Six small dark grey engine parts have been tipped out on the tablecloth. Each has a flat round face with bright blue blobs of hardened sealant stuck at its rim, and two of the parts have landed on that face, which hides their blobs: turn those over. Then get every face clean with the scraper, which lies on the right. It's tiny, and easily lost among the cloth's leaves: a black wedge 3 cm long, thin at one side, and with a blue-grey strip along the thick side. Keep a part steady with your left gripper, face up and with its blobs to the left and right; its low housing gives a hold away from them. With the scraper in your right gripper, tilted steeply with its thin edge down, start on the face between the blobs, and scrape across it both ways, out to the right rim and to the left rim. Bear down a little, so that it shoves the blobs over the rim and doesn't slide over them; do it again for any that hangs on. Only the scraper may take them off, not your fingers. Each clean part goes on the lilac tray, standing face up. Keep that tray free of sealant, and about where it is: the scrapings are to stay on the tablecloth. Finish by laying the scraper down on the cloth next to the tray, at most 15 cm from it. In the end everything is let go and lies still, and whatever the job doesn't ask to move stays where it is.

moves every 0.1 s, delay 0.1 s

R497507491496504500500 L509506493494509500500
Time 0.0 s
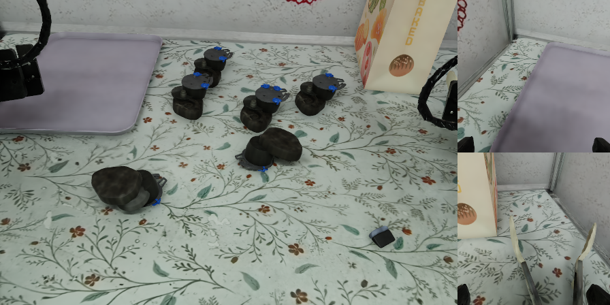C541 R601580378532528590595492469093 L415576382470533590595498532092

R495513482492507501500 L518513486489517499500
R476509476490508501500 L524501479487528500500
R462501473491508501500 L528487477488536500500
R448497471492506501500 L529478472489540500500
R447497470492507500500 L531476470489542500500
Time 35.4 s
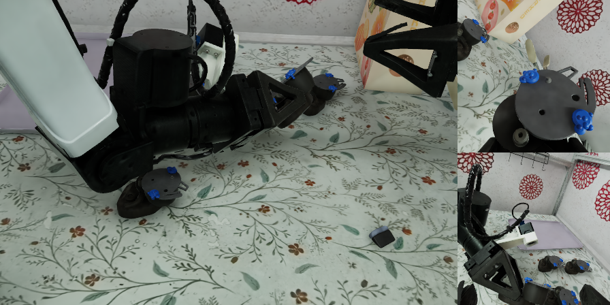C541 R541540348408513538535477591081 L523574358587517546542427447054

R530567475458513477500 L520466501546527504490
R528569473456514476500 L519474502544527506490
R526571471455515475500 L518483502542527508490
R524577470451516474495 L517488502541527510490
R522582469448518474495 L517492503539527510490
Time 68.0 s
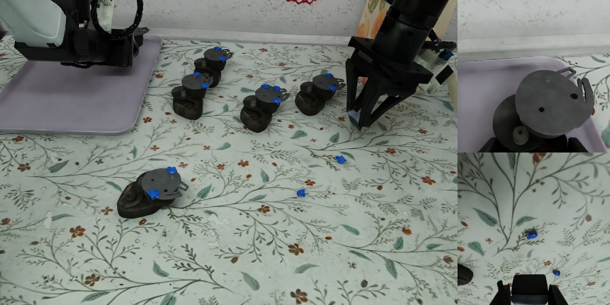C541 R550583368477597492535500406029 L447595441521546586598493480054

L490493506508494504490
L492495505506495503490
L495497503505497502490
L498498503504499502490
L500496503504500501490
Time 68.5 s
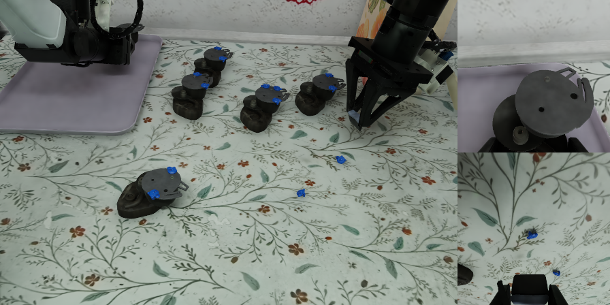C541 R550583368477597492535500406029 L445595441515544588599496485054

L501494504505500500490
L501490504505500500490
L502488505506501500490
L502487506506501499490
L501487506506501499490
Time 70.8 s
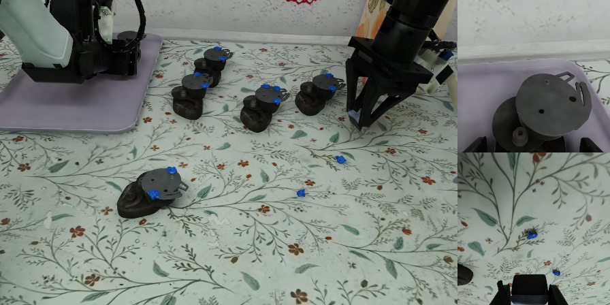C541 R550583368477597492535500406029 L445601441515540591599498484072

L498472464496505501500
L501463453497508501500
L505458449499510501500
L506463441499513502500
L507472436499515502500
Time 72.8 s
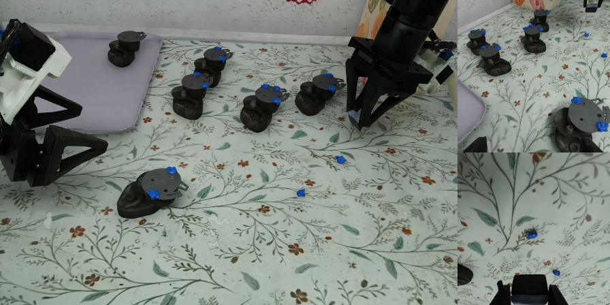C541 R550583368477597492535500406029 L461577344572540556557512418072

L507543472495518498500
L507535478492513496500
L507524482491508495500
L506509485494505495500
L506503486493504494500
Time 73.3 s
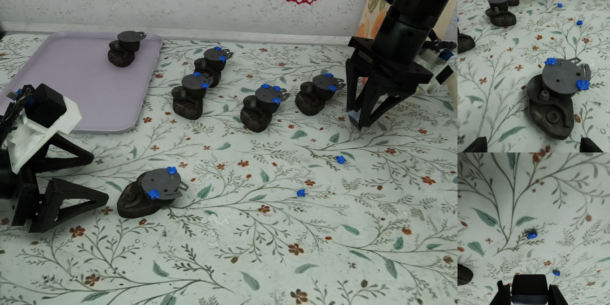C541 R550583368477597492535500406029 L461591340578545544546507412072

L506501485493503494500
L506501485492502493500
L506501485491502493500
L506501484491502493500
L506503484490502494500
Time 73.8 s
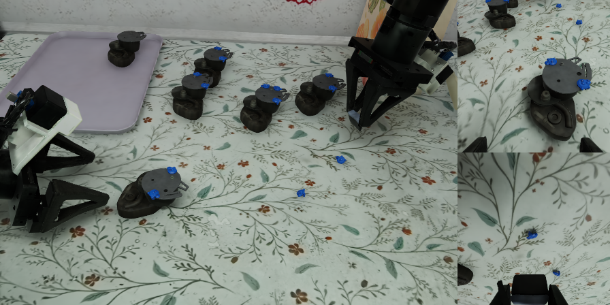C541 R550583368477597492535500406029 L462590341579544544545509411072

L505504485490501495500
L504504487491501496500
L502504490492500497500
L502504492494500498500
L501503495496500499500
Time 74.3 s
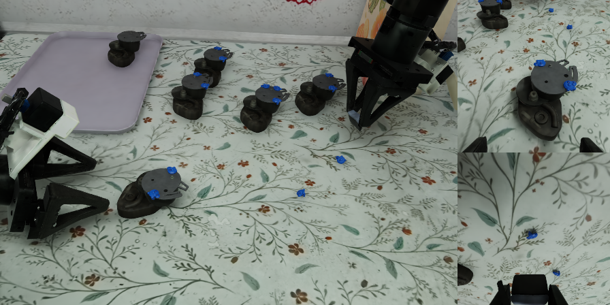C541 R550583368477597492535500406029 L463591338581543540544502410072

L501502498
hold
hold
hold
L501504503500498501500
L502507506500497502500
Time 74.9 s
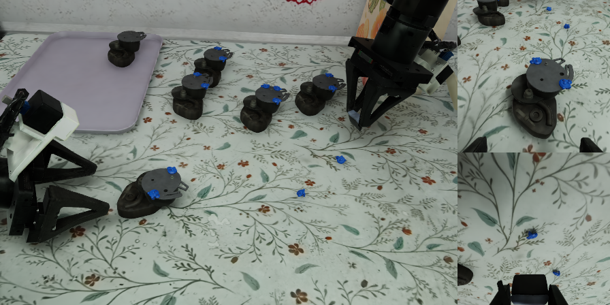C541 R550583368477597492535500406029 L463591337581543539544499410072

L507509511502497502500
L511510516503497502500
L515511519504498503500
L516510522506498503500
L516509520506498503500
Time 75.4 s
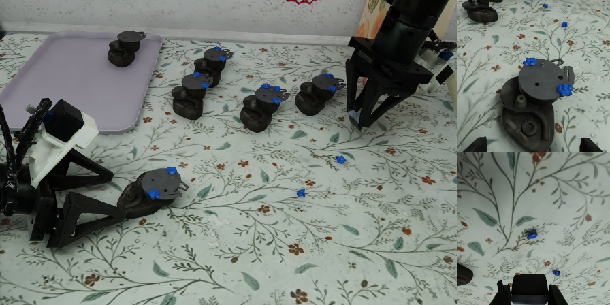C541 R550583368477597492535500406029 L469596338583543535541496409072

L515510519505498502500
L511506516505499502500
L508503514505500502500
L504497513506499502500
L502497512506499502500
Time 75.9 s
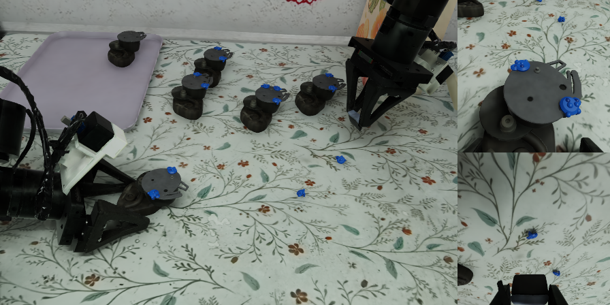C541 R550583368477597492535500406029 L475600340584543532538495407072

L499498510504498502500
L499499509504497502500
L499499509504497502500
L499499508503498502500
L499499506503498502500
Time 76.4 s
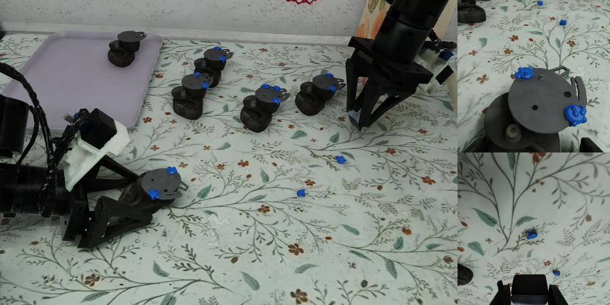C541 R550583368477597492535500406029 L475600341584543534538498408072

L499500505
L499499504
L499499502
hold
hold
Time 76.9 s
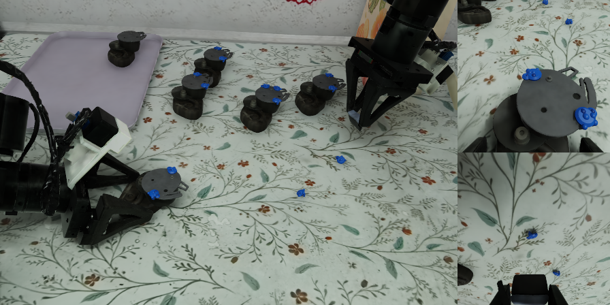C541 R550583368477597492535500406029 L474600342583544536540500408072

hold
L500500500500500500460
L500500500500500500460
L500500500500500500460
L500500500500500500460
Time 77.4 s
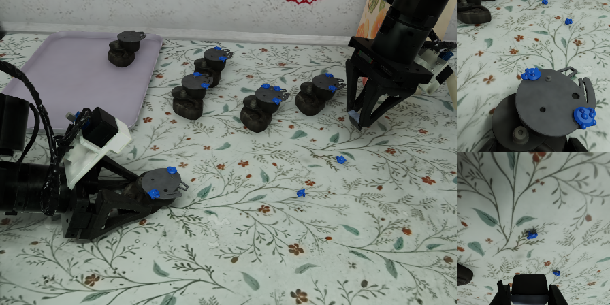C541 R550583368477597492535500406029 L474600342583544535539500408054

L500500500500500500460
L502489505505502498490
L505479509511504496490
L505479505506504496490
L505479500502503496490
L510470506503503496490
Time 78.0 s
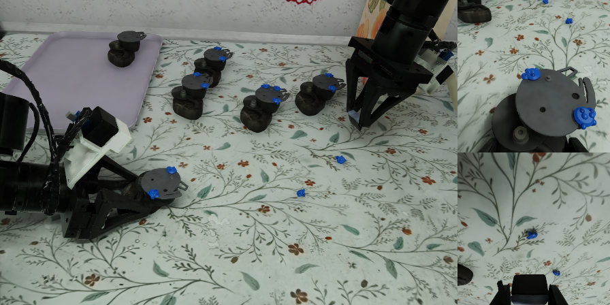C541 R550583368477597492535500406029 L474600342582545535540499408054

L516461513505504496490
L534458525509508494490
L548456536513511492490
L564463541513515491490
L573468543513518491490
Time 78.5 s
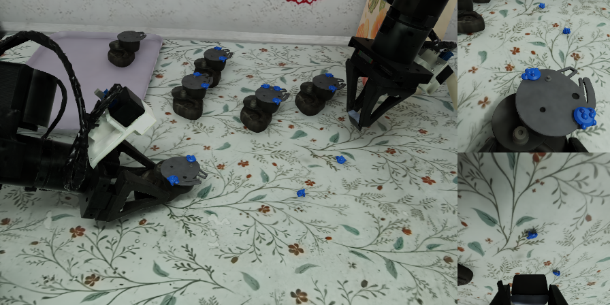C541 R550583368477597492535500406029 L485596346582549528534496406054

L576471542511519491490
L576471540510519490490
L568470534511518489490
L561471526511519488490
L548474519511516487490
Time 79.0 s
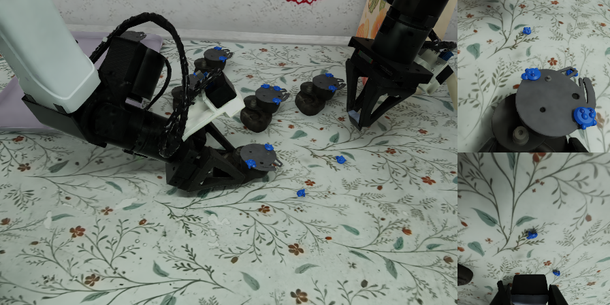C541 R550583368477597492535500406029 L508598357586550512516496401054

L541474516511515487490
R488498495498501507490 L531476511513513486490
R477497490496502513490 L525478508515512486490
R460492484494502522490 L516483501512510488490
R448486482493502529490 L511488495509508491490
